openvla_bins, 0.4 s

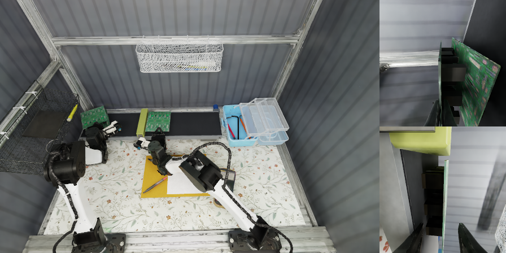R -163 31 1023, -8 -71 70, -2 -70 -72, 41. L -496 -11 1003, -43 -62 66, 6 71 70, 2. Camera 891, -1 -63 -78

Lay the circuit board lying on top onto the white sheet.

156 147 89 68 101 128 117 169 156 67 135 139 142 0
